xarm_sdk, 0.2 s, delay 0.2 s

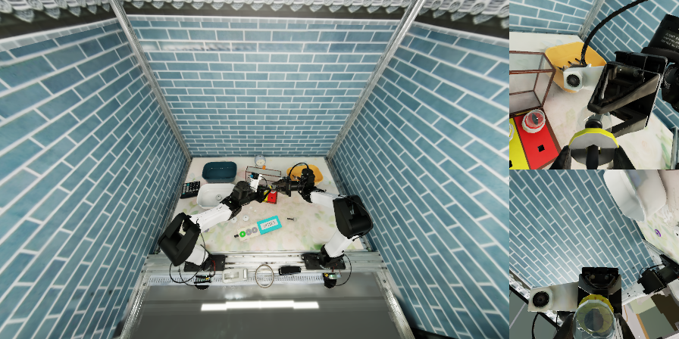R 335 -57 201, 1 100 -6, -54 -5 -84, 31. L 315 -19 205, 49 -83 -26, -66 -55 51, 33. Camera -107 61 891, 63 -1 -77, -1 -100 1
right.set_servo_cartesian([334.8, -57.5, 200.7, -94.2, 32.7, -2.6])
right.set_gripper_position(277)
left.set_servo_cartesian([314.9, -19.3, 205.3, 117.0, -54.9, 8.1])
left.set_gripper_position(304)

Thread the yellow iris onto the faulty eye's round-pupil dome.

right.set_servo_cartesian([334.6, -57.5, 200.9, -94.3, 32.7, -2.6])
right.set_gripper_position(177)
left.set_servo_cartesian([321.5, -29.9, 202.1, 116.6, -55.0, 8.5])
left.set_gripper_position(212)
